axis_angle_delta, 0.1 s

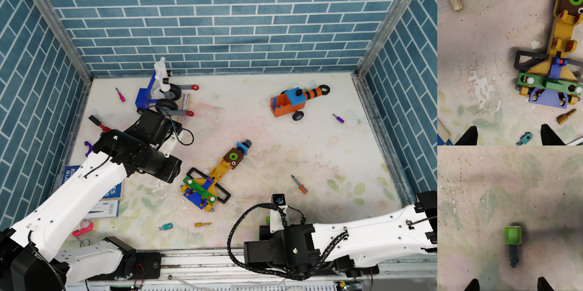R 78 -114 61, 49 3 -87, 2 -100 -3, 50. L 232 173 162, 29 -17 -94, -46 -89 1, 58. Camera -100 31 833, 51 0 -86, -2 -100 -1

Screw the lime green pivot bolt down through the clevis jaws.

right position: 0.2 -0.5 -0.1; rotation: -0.87 -0.42 -0.26 1.7; gripper: 4.9
left position: -0.3 0.3 0.0; rotation: 0.47 -0.82 -0.33 0.3; gripper: 5.7
